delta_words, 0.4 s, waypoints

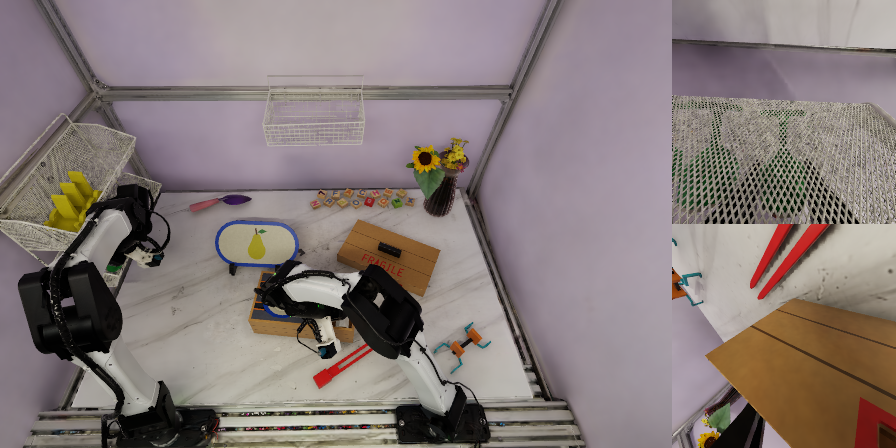R 21 815 376, 60 76 25, -80 60 8, 37. L -581 691 466, -79 61 -2, 4 2 -100, 39. Camera 881, 0 77 63, 100 0 0

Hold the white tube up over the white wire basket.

R right 2 down 2 tipnear 1 close 1 L right 4 down 8 near 2 tipnear 1 tipright 1 open 15
